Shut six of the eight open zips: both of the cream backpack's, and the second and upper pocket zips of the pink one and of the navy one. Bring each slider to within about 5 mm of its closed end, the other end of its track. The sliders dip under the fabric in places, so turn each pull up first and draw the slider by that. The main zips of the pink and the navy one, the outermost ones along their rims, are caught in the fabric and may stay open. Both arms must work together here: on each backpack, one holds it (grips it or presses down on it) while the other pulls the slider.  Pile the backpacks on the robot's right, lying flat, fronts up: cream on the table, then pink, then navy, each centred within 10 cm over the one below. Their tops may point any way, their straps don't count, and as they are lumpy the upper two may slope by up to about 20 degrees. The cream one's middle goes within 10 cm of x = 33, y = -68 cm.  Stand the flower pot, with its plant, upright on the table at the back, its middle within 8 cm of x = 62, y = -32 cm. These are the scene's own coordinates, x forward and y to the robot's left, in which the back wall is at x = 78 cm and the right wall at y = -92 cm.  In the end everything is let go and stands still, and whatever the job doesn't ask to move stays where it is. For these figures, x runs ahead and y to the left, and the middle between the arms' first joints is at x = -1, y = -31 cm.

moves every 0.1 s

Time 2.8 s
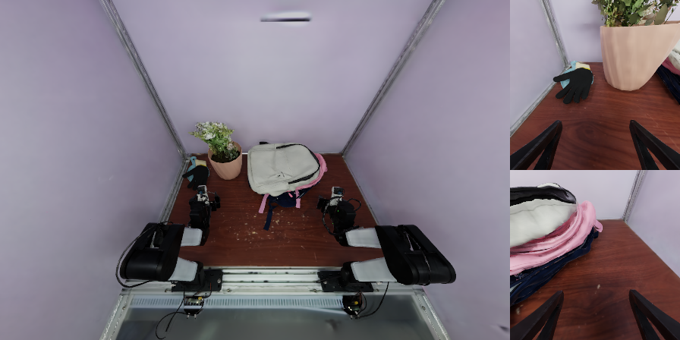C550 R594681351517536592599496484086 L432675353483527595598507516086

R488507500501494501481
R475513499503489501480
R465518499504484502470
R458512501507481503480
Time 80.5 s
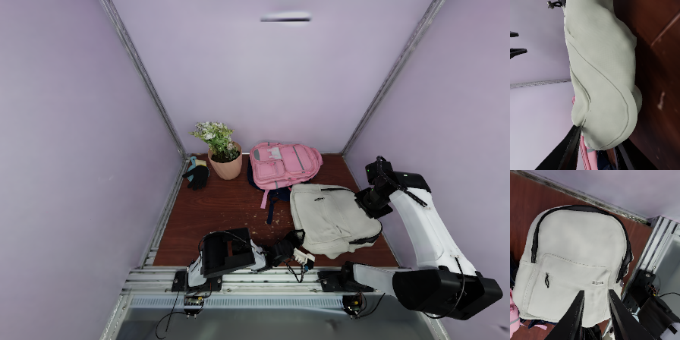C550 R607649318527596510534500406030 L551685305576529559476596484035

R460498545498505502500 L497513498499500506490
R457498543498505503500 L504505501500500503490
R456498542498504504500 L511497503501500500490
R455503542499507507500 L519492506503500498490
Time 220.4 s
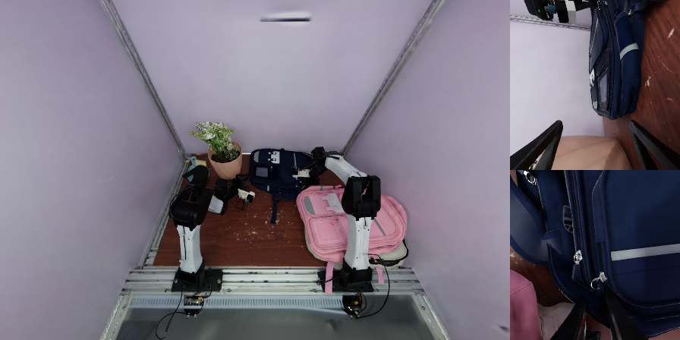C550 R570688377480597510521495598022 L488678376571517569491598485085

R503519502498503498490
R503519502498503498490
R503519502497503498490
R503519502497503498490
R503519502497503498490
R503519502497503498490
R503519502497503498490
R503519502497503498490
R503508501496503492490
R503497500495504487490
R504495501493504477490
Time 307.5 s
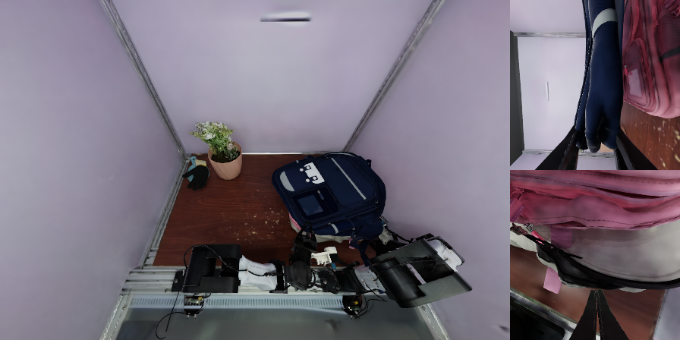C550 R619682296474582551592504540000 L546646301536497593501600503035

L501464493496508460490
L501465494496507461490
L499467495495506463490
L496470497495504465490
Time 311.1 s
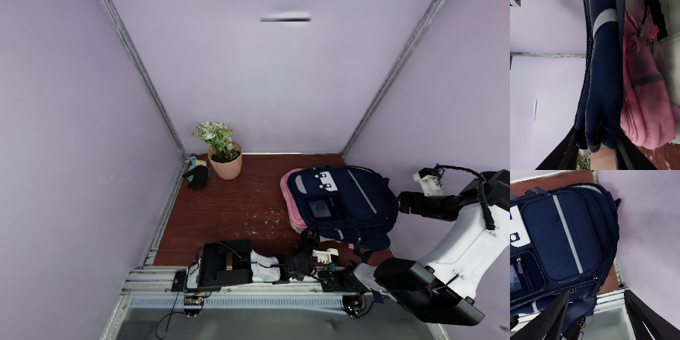C550 R628624313510586550598501478076 L557657304554502584500600497035

R509471570516511496514 L491512511494493479490
R508474572515510495507 L489522512495492485490
R505481574512507493500 L487529512496491491490
R503484576510504492500 L484537513497490496490
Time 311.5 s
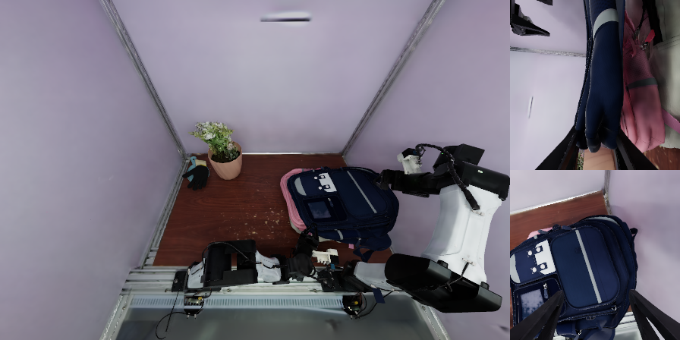C550 R621622333505582556598507481086 L557660304554501584505600495035

R501489576509502491500 L482540514497489501490
R500493576509501491500 L480543514498489506490
R498495576509500490500 L480539513498489506490
R497495577510500490500 L481537513498489506490
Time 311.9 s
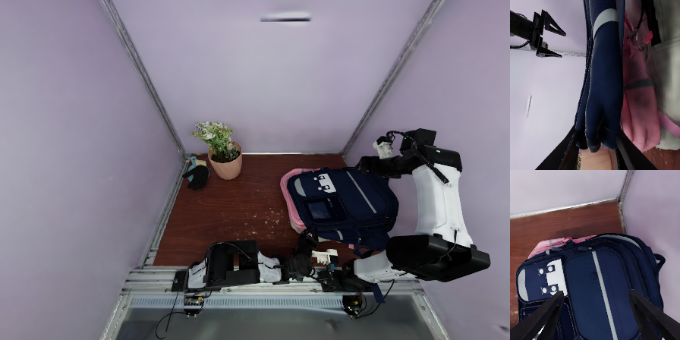C550 R613626354500582557599507490086 L558661304554501584507600494035

R496494579511499491500 L482536513498490505490
R495495579511499491500 L482535513498490505490
R493495580512498492500 L483534513498490504490
R491496580511497492500 L483533513498490504490
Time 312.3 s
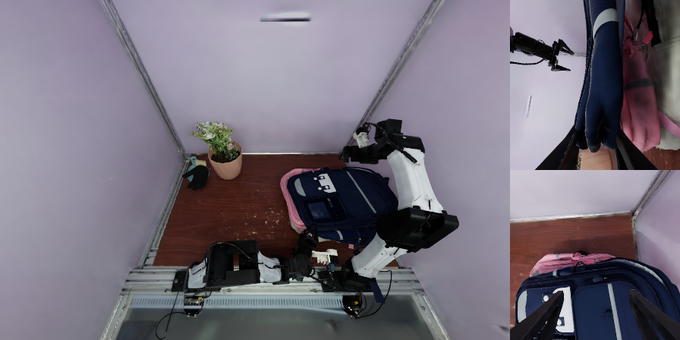C550 R605630375495581558600507499086 L558661304554501584507600494035

R500492558511500492500 L483533513498490504490
R508489537510503493500 L483533512498490504490
R515486517508506493500 L483533512498490504490
R517483515509506493500 L483533513498490504490
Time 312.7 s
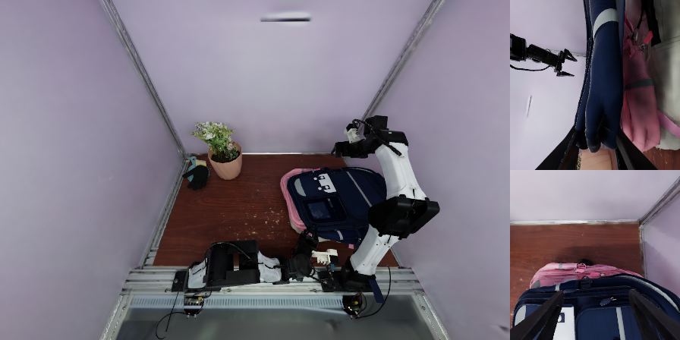C550 R602632384493580559600506503086 L558661304554501584506600494035

R518483515509506493500 L483533513498490504490
R518484514509506493500 L483533513498490504490
R517484514509506493500 L483533513498490504490
R517484515509506493500 L483533513498490504490
R517484514508506493500 L483531512499491505490
R517484514508506493500 L483528512499491506490
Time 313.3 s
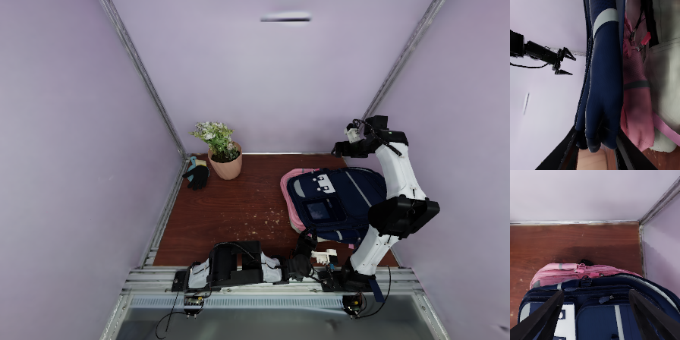C550 R602632384493580559600506503086 L558664304553500585510599493035

R518484514508506493500 L483523511500491507490
R517485514508506493500 L483521510500491508490
R517486514508506493500 L484521509500492509490
R517486514508506493500 L484520509500492509490
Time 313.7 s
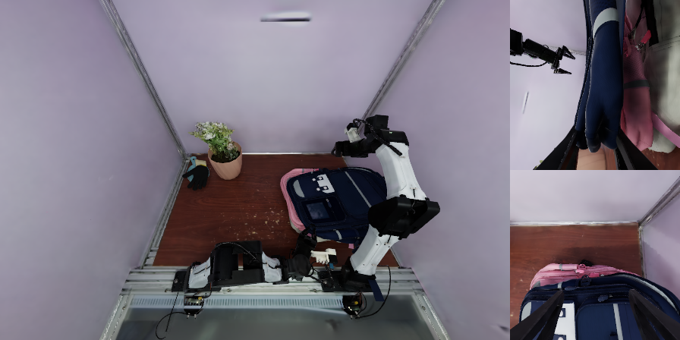C550 R602631384493580560600506503086 L557664305553500585511599493035

R518486514508506493500 L484520509500492509490
R517486514508506493500 L484520509500492509490
R517486514508506493500 L484520509500492509490
R517487514508506493500 L484520509500492509490
R517486514508506493500 L485520508500493509490
R518487514508506493500 L487518507500493508490
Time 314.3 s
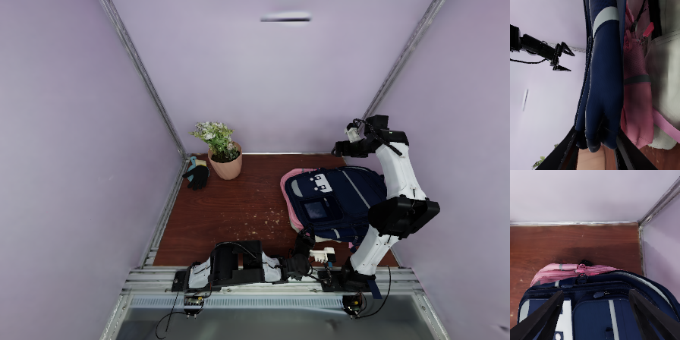C550 R602631384493580560600506503086 L556665306550501587511599493035

R517486514508506493500 L491516505500495508490
R517487514508506493500 L493515504500496508490
R517487514508506493500 L494515503500497508490
R518487514508506493500 L494515503500498508490
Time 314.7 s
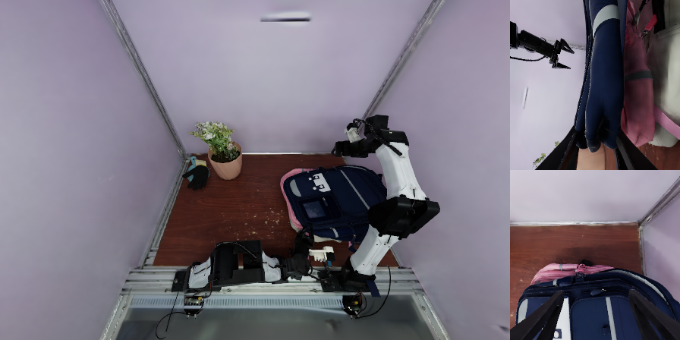C550 R602631384493580560600506503086 L555665306548501588511599493035

R518486514508506493500 L495515502500498507490
R517487514508506493500 L495514502500498507490
R517487514508506493500 L495514502500498507490
R517487514508506493500 L496514502500498507490
R516483498508505493500 L502503497499503498490
R515480482509504492500 L508492492499507489490
R511476467509502492500 L513481488498511481490
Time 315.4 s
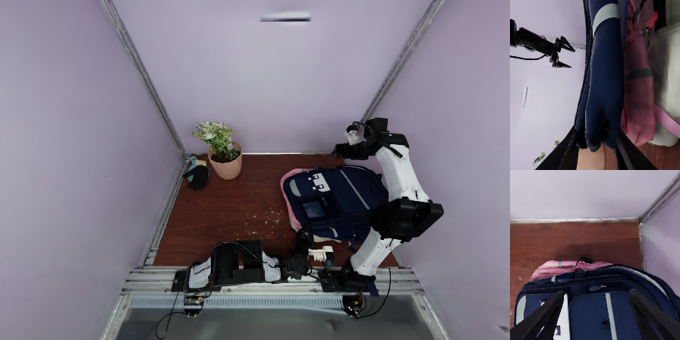C550 R602633379494581558600506503086 L554666307548501588511599493035

R509467461511500492500 L518470483497515474490
R509463463513499491500 L517470484497514475490
R508470464511498492500 L516472485497513477490
R506476464509497493500 L516473486497512478490
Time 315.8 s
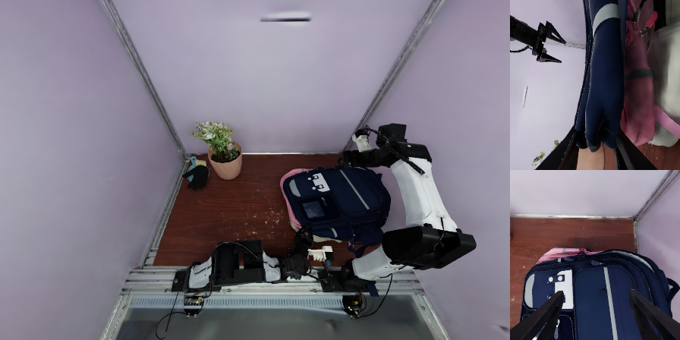C550 R601626364495577563600502505086 L554666307548500588512599493035

R505479463508497493500 L515474486498512479490
R504481461507497493500 L515474487498511480490
R503482458506497494500 L515475487498511481490
R503482457505497494500 L514475487498511481514
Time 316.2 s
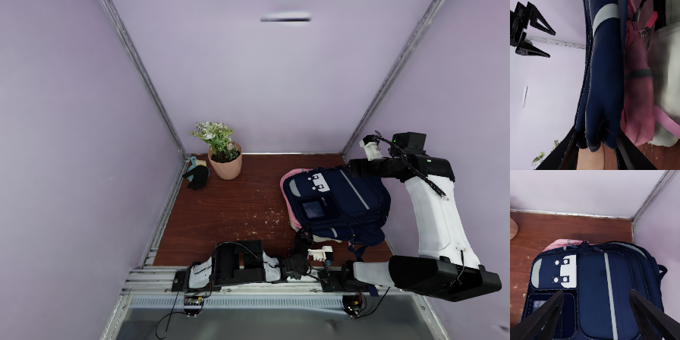C550 R600621349494574567600500509086 L554666307548500588512599493035

R503484457504497494500 L514476488498510482506
R502486456504496494500 L514477488498510483526
R501488456503496494500 L513476489498509484517
R502492471502497495500 L512476490499509484511
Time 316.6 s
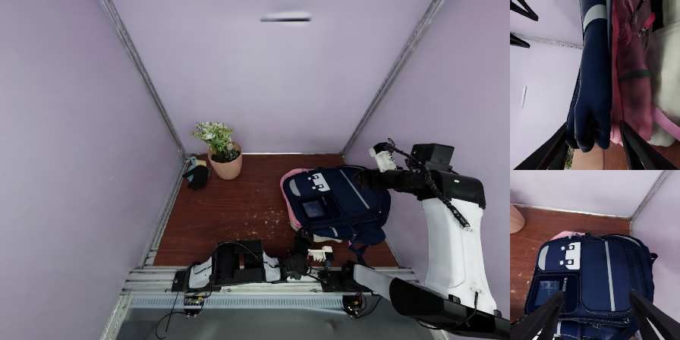C550 R600616334494572569599497512086 L554667307548501588512599493060

R502495486501498496500 L512476490499508484500
R504500499500499497500 L506476480498508485500
R507501504501500497500 L500476470498508486500
R508499505502501496500 L495476461498508486500
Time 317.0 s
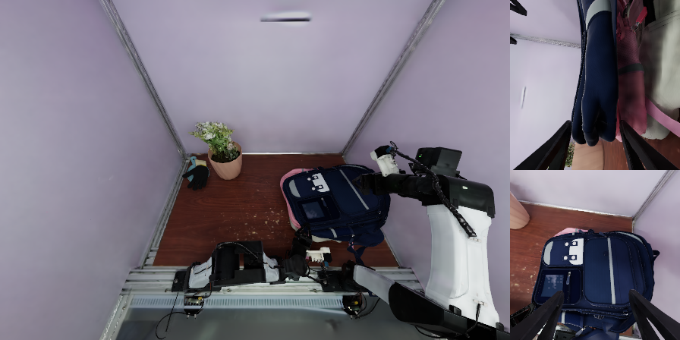C550 R598616331492573568599497515086 L552669305548503588508599492060

R508498505502502496500 L494469456498507484500
R508497506502502496500 L490462460498507482500
R508496506502502496500 L485461467498506482500
R509496505502502496500 L473458485498505482500
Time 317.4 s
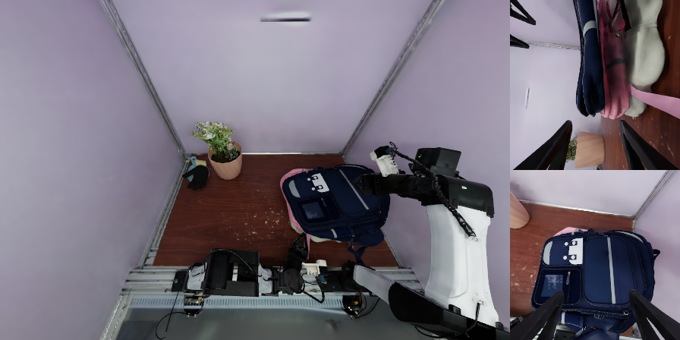C550 R598616331491573568599497515086 L546669296549504587505600493060

R509496505502502496500 L467456497498504482500
R509496506503502496500 L460455507498505482500
R508496506503502496500 L458454512498506481500
R508496506503502496500 L457457519495506478500
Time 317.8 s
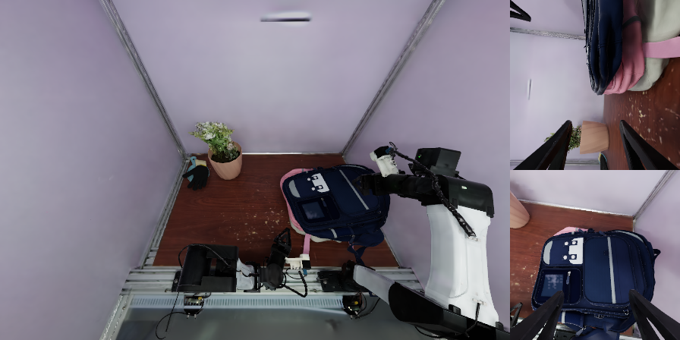C550 R598617331491573568599498515086 L528664301545504589505600493060

R508496506503502496500 L461459520492507474500
R509496506503502496500 L465464523482507464486
R509495506503502496500 L468470526473506456486
R508495506503502496500 L468476530466506451480
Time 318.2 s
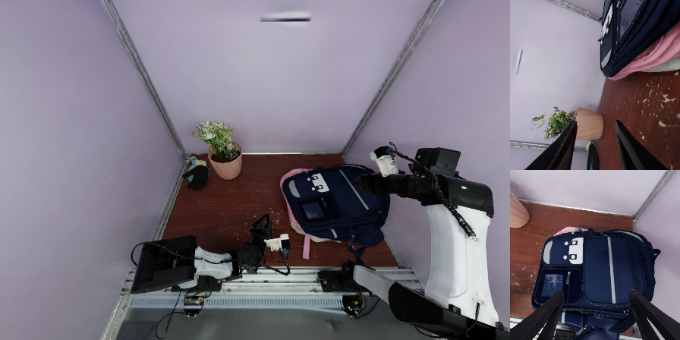C550 R598617331491573568599498515086 L509656314539506592529594481044

R508495506503502496500 L468483532463507449488
R508495506503502496500 L468492532461509451482
R508495506503502496500 L470497530460511452488
R508495506503502496500 L474498527460512452482
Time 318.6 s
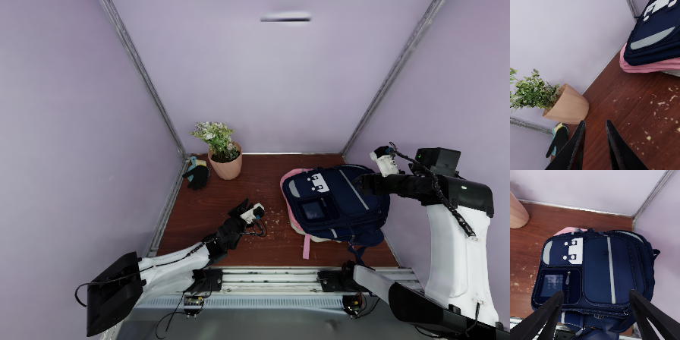C550 R599616331492573568599497515086 L487654331533521592567564462021

R508496505503502496500 L479493526460513450488
R506497504502501497500 L485485524462513447486
R504498503 L487480522465513446492
R503499502 L489481519468508442492
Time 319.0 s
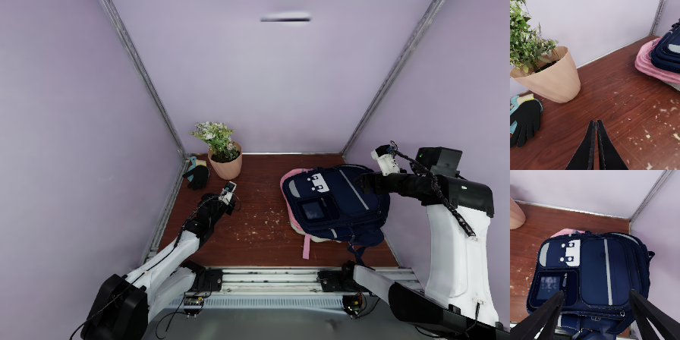C550 R600616332494572569599494514086 L468658344536540584588514456001

R502499501 L488483518471502439500
R502499501 L486483517473495437500
R502499501 L482479520475489437500
R502499501 L479476524477485438500
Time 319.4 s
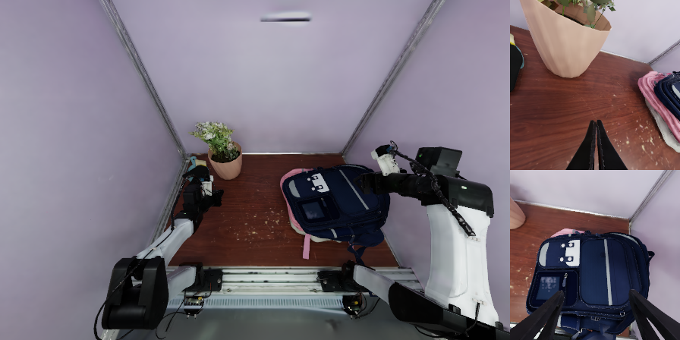C550 R600616332494572569599494514086 L453665351541547578587454482000

R502499501 L477474527479483439500
R502499501 L475476528479481439500
R502499501 L473476529479480440500
L472475531479479441500
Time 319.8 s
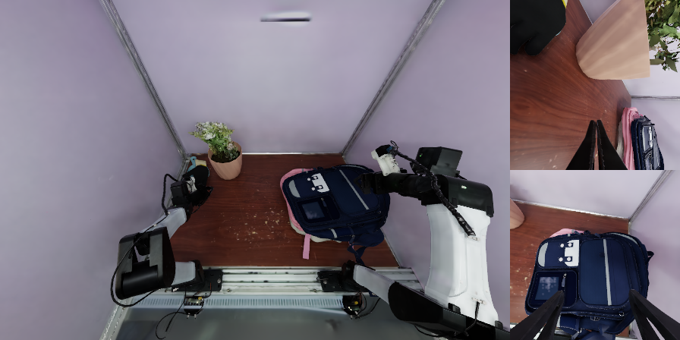C550 R600616332495572569599494514086 L437670358540549578549417527000

L471476532479479442500
L487475523488488457500
L503473513497496471500
L516471506504503483500
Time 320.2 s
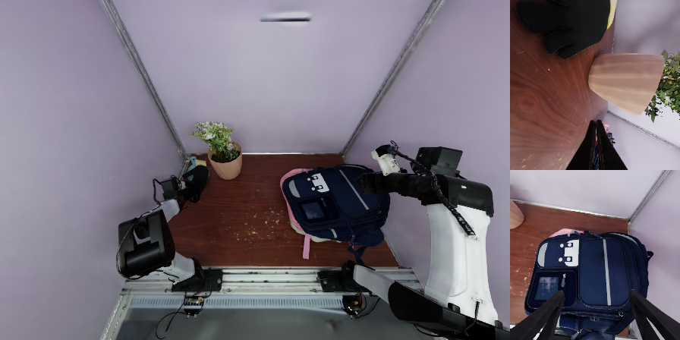C550 R601616332495572569599494514086 L427671363539549577509414550000

L518469507507506489500
L517469507509507492500
L516469507509507494500
L516469508510507494500
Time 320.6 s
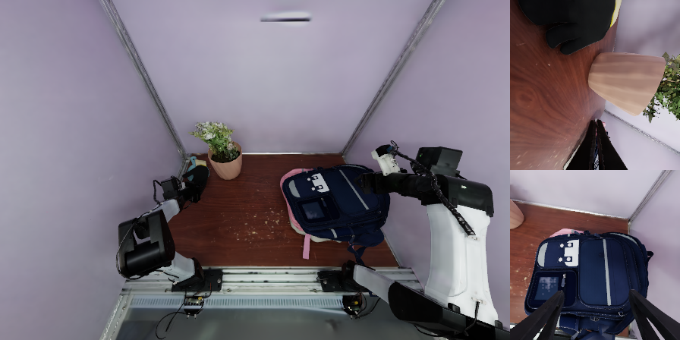C550 R601616332495572569599494514086 L428671363541549577505415552000

L516469508510507495500
L515469509511507495500
L515469509511507495500
L515469509511508496500
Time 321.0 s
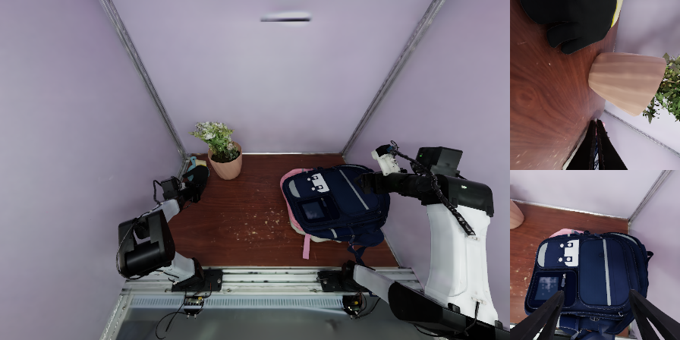C550 R601616332495572569599494514086 L428671363541549577505415552000

L515469508511508496500
L515469509511508496500
L515469509511508496500
L516469509511508496500
L515469509511508496500
L515469509511508496500
L515469509511507496500
L515469509511508496500
L515469509511508496500
L515469509511507496500
L515469509511507496500
L515469509511507496500
L514469509511507496500
L514469509511507496500
L513468524512510496500
L512467538512514496500
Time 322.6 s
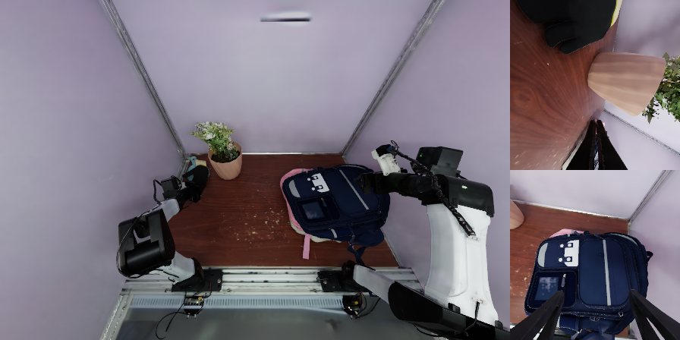C550 R601616333495572569599494514086 L428671365542549576504415552000

L512467540513514496500
L514467541513516497500
L516468541513518496500
L517468538513517496500
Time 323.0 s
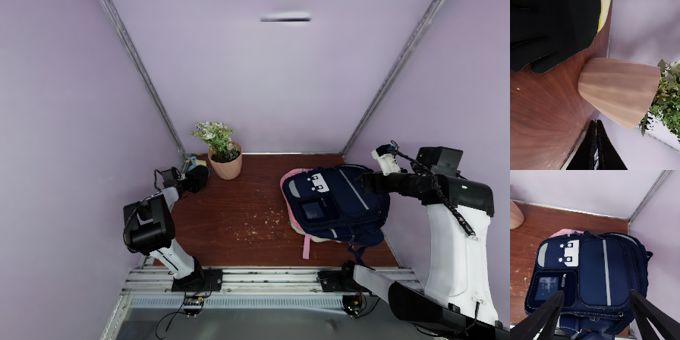C550 R601616333495572569599494514086 L425670378547547575507413549000

L517468539513518496500
L519469538512519496500
L519469535512518496500
L520470534512519496500
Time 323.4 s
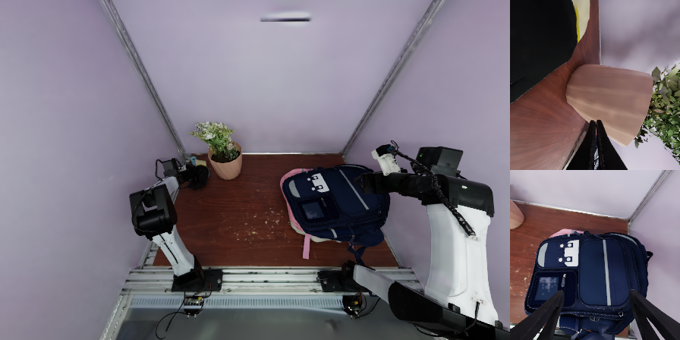C550 R601616333495572569599494514086 L423669389553544572511412546000

L522472533511520496500
L522472539511517496500
L524474539510514496500
L527476536508512495500
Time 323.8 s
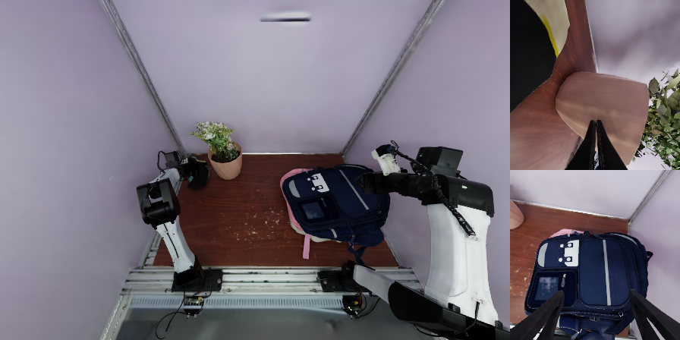C550 R601616333495572569599494514086 L423668401559543569515411543000

L527476536508511495500
L526475534508509495500
L526475531507508495500
L530475521506512495500
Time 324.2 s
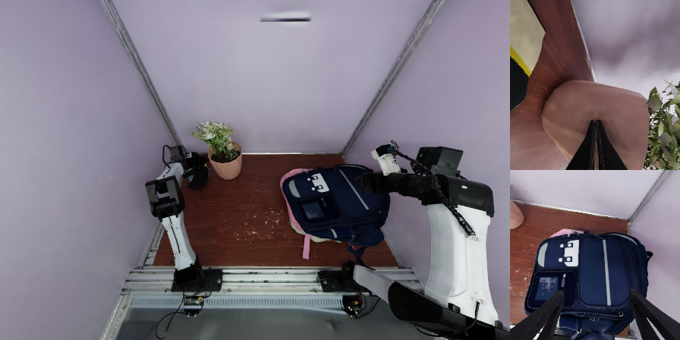C550 R601616333495572569599494514086 L426668412561542567517410541000

L534475514506515495500
L537476504506516494500
L541476498507517493500
L547474495507518491500
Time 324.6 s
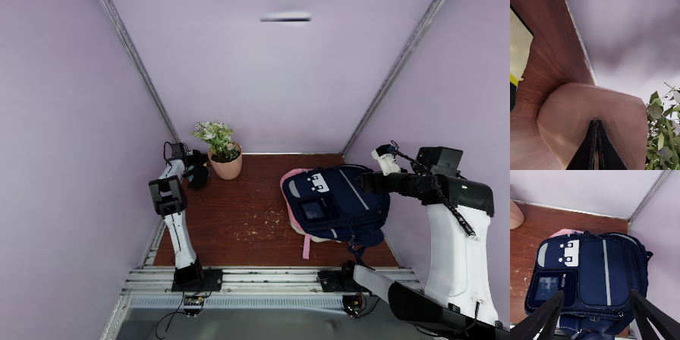C550 R601616333495572569599494514086 L426668414562543565519411541000

L553473493507520490500
L559472492507522489500
L566472491507523488500
L570471492507524488500
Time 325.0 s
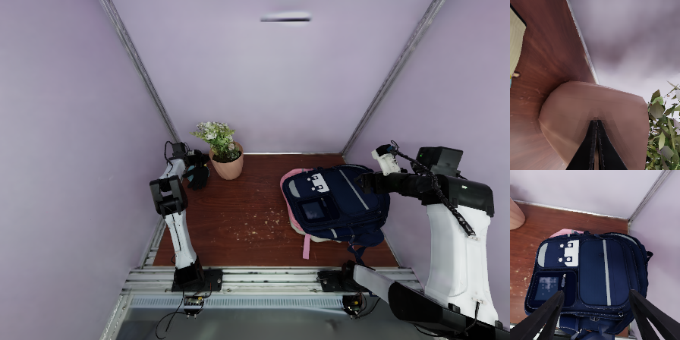C550 R601616333495572569599494514086 L429668413565543563520411542000

L572470492508525488500
L573470492508525489500
L573470491508524490500
L572469491508523490500
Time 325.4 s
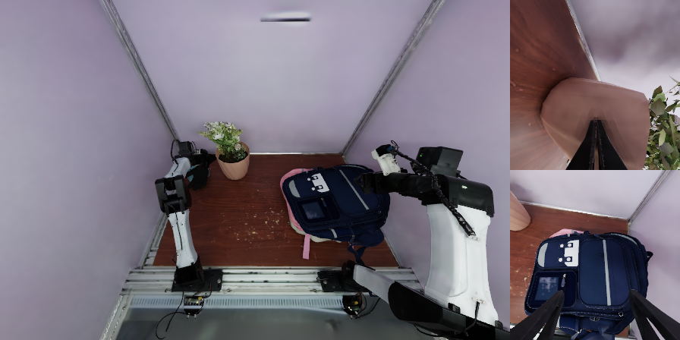C550 R601616333495572569599494514086 L439668413571543556522411540000

L568469492508521490500
L564470493508520490500
L555470493509518491500
L551471494509517491500
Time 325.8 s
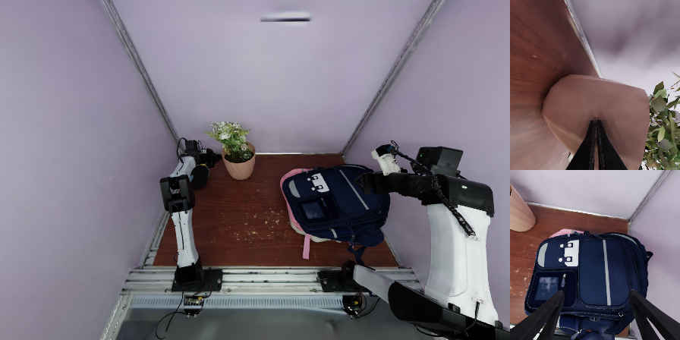C550 R601616333495572569599494514086 L447668413575543551524411539000

L548470494509516491500
L547470494508516491500
L549471494508516491500
L551470494508516491500
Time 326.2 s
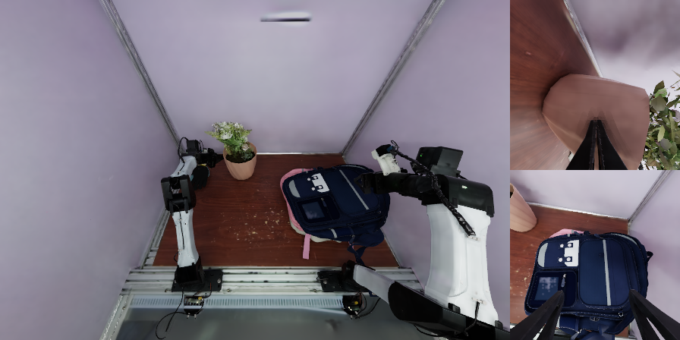C550 R601616333495572569599494514086 L449667413575543550525411538000

L552470493508516491500
L550471493508516491500
L546471494508515491500
L542471494508514491500
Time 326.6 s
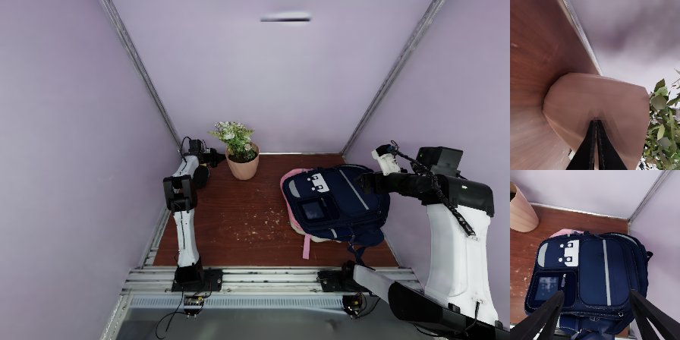C550 R601616333495572569599494514086 L452667412577543548526411538000

L539471494508514491500
L538471495508514491500
L538471495508514491500
L538472494508513491500
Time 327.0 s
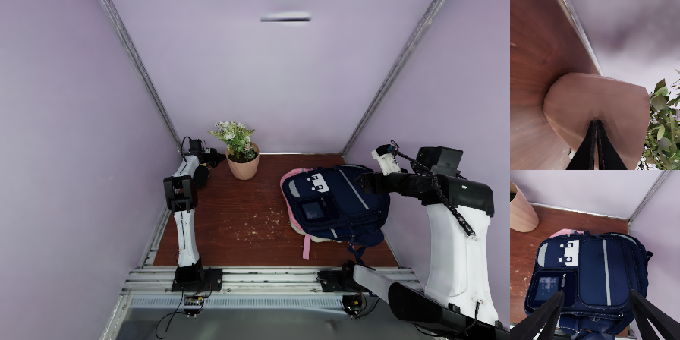C550 R601616333495572569599494514086 L452667412577543548526411538000

L538471494509513491500
L538472494509513491500
L538472494509513491500
L538472494509513491500
L538472494509513491500
L538471494508513491500
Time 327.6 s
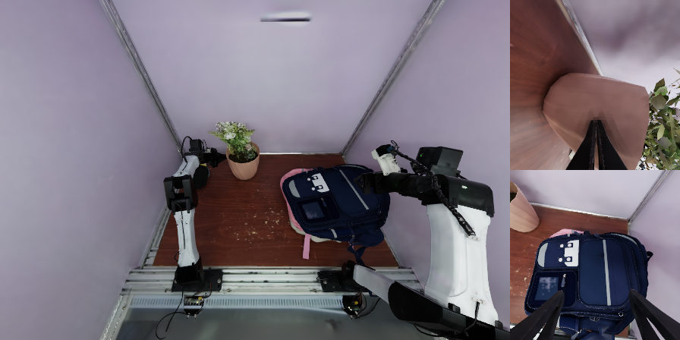C550 R601616333495572569599494514086 L453667413577542548526411537000

L535472494508513491500
L531473493507512491500
L528473494507511491500
L527473494507511491500
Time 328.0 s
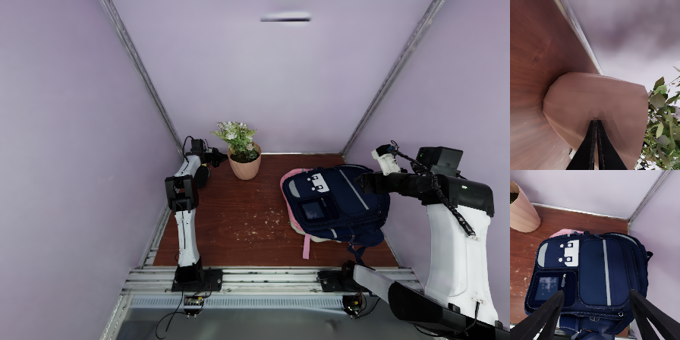C550 R601616333495572569599494514086 L455667412578542547527411536000

L527473494507511491500
L527473494507511491500
L527473494507511491500
L527473494507511491500
L525474494507510491500
L521476494506510492500
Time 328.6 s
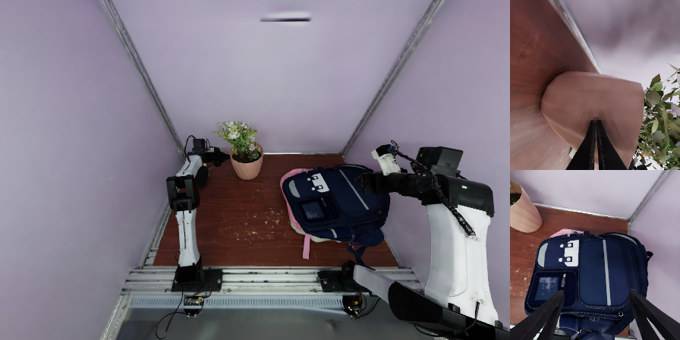C550 R601616333495572569599494514086 L459665412580539545526409533000

L514479494505508493500
L507482495503506494500
L502483496503504495500
L501484497503504495500
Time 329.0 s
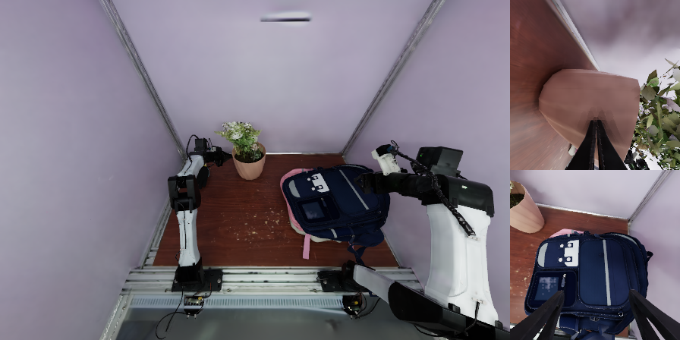C550 R601616333495572569599494514086 L462664412582537543525408531000

L501484497503504495500
L500494496501503497500
L499504495499502498500
L498514494498501500500
L497523493496500501500
L500526492495500502500
L502521494496500502500
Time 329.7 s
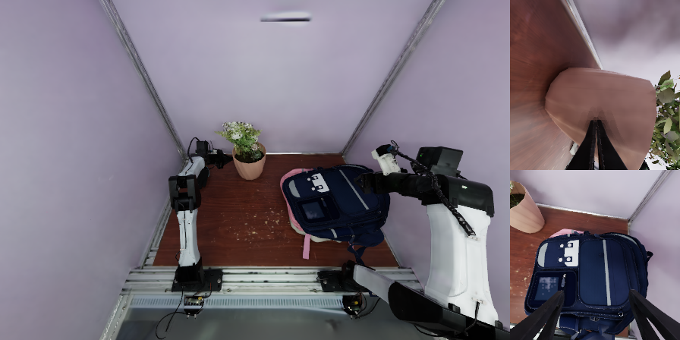C550 R601616333495572569599494514086 L462669410582539542526410534000

L508514496
L515509496499501501500
L522506496
L528501496499502499500
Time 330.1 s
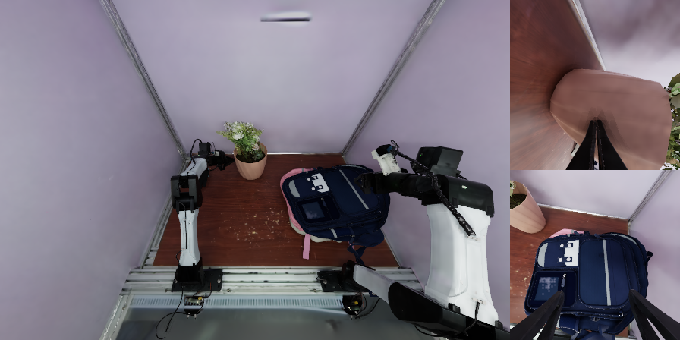C550 R601616333495572569599494514086 L465672410581541542527410534000

L532498496
L533497497
L532495499
L531493500
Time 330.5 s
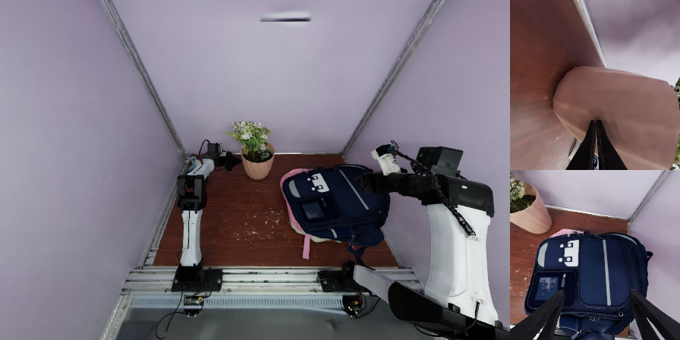C550 R601616333495572569599494514086 L477673410582541539528410535000

L528493501
L525492502
L520492503
L512493503
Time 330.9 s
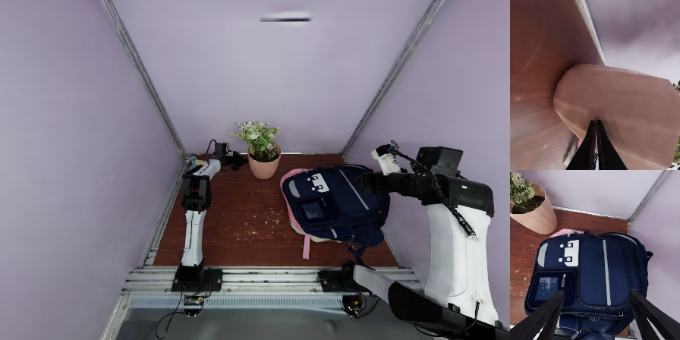C550 R601616333495572569599494514086 L486673410583541538528411535000

L508493504
L506493504
L506494504
L508493504
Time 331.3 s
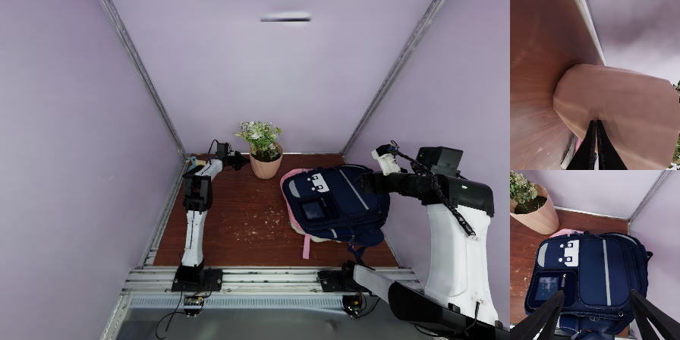C550 R601616333495572569599494514086 L488673410582542539528411536000

L509494504
L510494504
L510494504
L507494504
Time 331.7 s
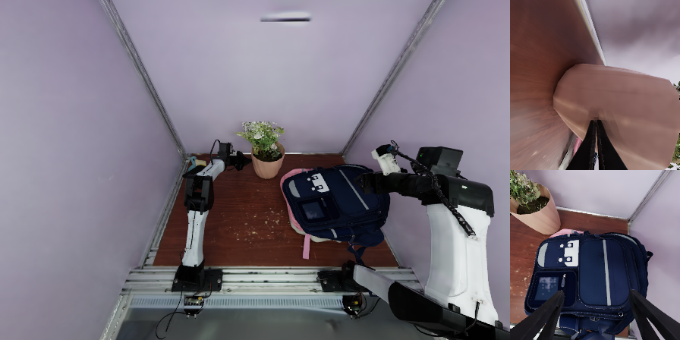C550 R601616333495572569599494514086 L491673410582542539528411536000

L503494504
L501494505
L499494505
L499495505
L499494505
L499494505
L499494505
L499494505
L499494505
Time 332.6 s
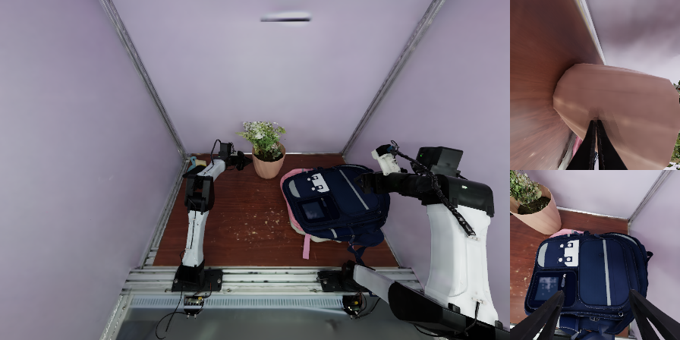C550 R601616333495572569599494514086 L492672410582542539528411536000

L499495505
L499496504
L499497502
L498497502
